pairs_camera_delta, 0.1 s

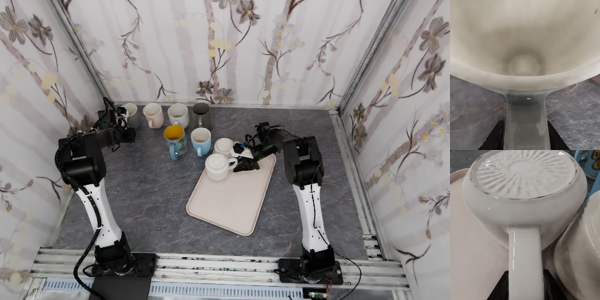R 42 68 1037, -81 50 30, -27 -78 57, 34. L -434 -73 1137, 4 -12 99, 100 2 -4, 40. Camera 921, 0 -56 -83

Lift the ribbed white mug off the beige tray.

R: position x=-10 y=-5 z=-11 rotation rx=+1.6 ry=-1.6 rz=+1.2 grip=-8 | L: position x=+0 y=-11 z=-52 rotation rx=+2.0 ry=-0.3 rz=-2.2 grip=+1
